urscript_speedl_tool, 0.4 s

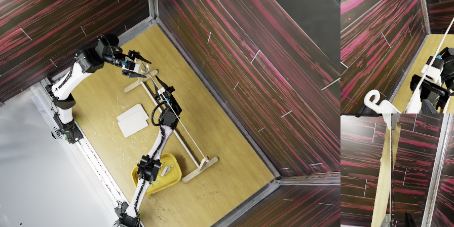R -64 1356 480, -53 -38 76, 85 -18 50, 15. L -97 1216 474, 92 30 -24, -34 38 -86, 54. Camera 1675, 0 97 23, 100 0 0

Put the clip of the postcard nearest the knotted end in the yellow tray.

speedl(in_tool([0.000, 0.000, 0.000, 0.00, 0.00, 0.00]), a=5) # right
rq_move(221) # right
speedl(in_tool([0.002, -0.002, 0.001, 0.00, 0.00, 0.01]), a=5) # left
rq_move(102) # left
